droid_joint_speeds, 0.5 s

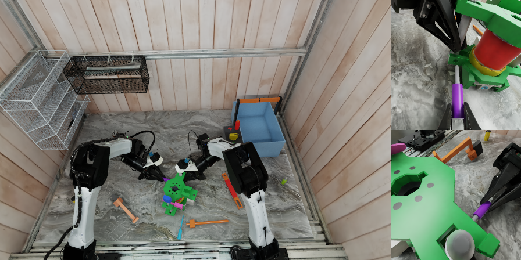R joints 23 126 84 -52 -59 -96, 297 -23 60, -38 78 -50, 90 44 0, 12. L joints -13 139 94 -70 64 101, 323 69 33, -41 -82 -40, -91 32 27, 13. Camera -115 -96 903, 63 1 -78, -2 -100 -3

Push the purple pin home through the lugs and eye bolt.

[-0.01, -0.01, -0.01, 0.02, 0.01, 0.01, 1.00, -0.03, -0.02, -0.02, 0.05, 0.01, -0.06, 1.00]
